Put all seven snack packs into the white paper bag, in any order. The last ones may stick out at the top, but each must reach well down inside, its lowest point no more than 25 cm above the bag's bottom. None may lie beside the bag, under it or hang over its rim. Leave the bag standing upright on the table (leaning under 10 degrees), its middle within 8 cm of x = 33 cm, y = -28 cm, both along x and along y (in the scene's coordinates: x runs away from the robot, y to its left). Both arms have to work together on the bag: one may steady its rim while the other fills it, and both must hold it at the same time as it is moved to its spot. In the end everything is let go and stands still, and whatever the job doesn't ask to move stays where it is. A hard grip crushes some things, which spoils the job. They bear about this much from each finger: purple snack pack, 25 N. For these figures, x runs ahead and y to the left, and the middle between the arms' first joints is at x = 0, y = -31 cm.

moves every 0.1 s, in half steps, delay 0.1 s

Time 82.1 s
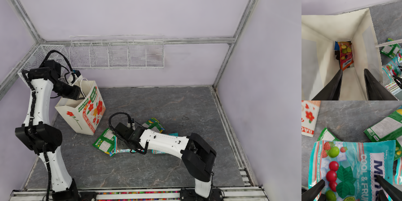C550 R469695338473589538596521520087 L404654385525589538594487468049

R417332532594402539500 L436332449576464511526
R428316527605408537500 L464358446574464503514
R436302521614412538500 L490366460578468498500
R449288512625420538500 L549386477564490489500
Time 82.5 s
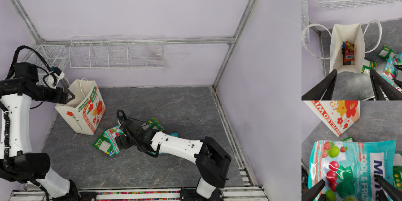C550 R463685341448574543577519561087 L399636370518579559597494478074

R462278504635426538500 L594402484551508483500
R477270492642436538500 L630414480539524480500
R489264483648444537500 L640428465531532477500
R497276479638456537500 L632432443525534476500
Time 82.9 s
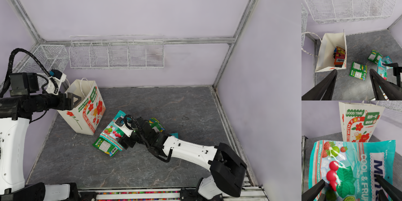C550 R462668341423544547545483588087 L417625357529564571595489471074

R502288475625466536500 L625432429524534475500
R500322478596478532500 L613438418519534474500
R500350481571486530500 L603448412514534475500
R499376487552490527500 L581472426510526478500
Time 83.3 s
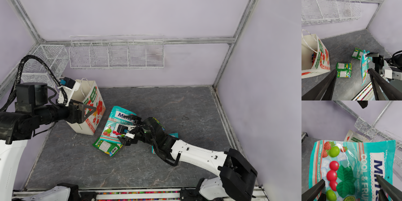C550 R462653339413518546531448579087 L439619339553557563584479449074

R499392490539494525500 L567496441509520479500
R499400490531496525500 L550524478510508485500
R499402490527496525500 L543532511517500489500
R499404490527496525500 L542526549523490491500
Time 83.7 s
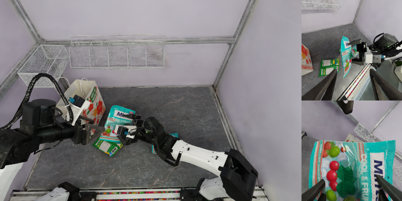C550 R462650339412513545530442576087 L450627322566557549572470438074

R499406490524498525500 L547520571527486491500
R501410491522498524500 L549500587529484488500
R500422493519498522500 L548484591532484487500
R499440497513500516500 L539464587533484486500
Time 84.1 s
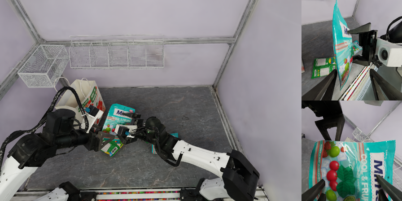C550 R462645338411506545532439572087 L457640324565560546572469438074

R497460498510500511500 L535456578530486486500
R497476501503500507500 L522450565529488485500
R499488502 L516448556528488487500
L511452550525490488500
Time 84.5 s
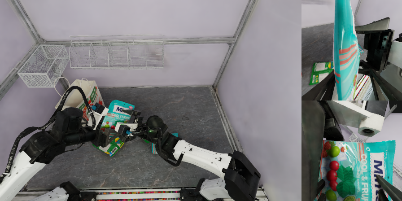C550 R462638338411498545535437569087 L460642328565558549573470438074

L508452546524490489500
R499506502 L509454544523490491494
R499506502 L508456543523490491494
R499506502 L508456539521492490488
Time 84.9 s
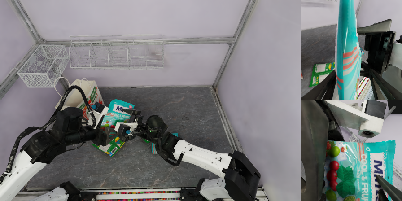C550 R462638338411498545536437569087 L461641329565556551573471439072

R499506502 L508458532518494490488
R500506500 L508462524515496491488
R498506499 L508468517513498492488
R497506498 L506472513512500493488
